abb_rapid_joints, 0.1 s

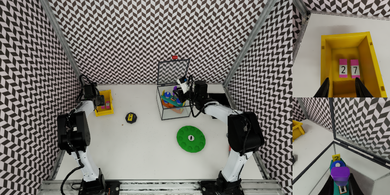R joints 12 107 70 13 -27 -12, 507 -119 188, 71 59 -38, 65 -76 1, 21. L joints 10 108 73 -10 2 2, 500 385 109, 68 9 -72, 13 -99 0, 42. Camera -117 62 886, 63 1 -77, 0 -100 -1
T_ROB_R: MoveAbsJ [11.9,107.1,70.5,12.9,-26.5,-11.6], vmax, fine, tool0;
T_ROB_R: g_MoveTo 21.4;
T_ROB_L: MoveAbsJ [9.6,108.2,72.7,-9.9,2.0,1.8], vmax, fine, tool0;
T_ROB_L: g_MoveTo 42.1;

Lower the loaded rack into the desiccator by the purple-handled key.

T_ROB_R: MoveAbsJ [17.6,104.4,66.7,16.3,-7.0,-1.6], vmax, fine, tool0;
T_ROB_R: g_MoveTo 4.9;
T_ROB_L: g_MoveTo 41.9;
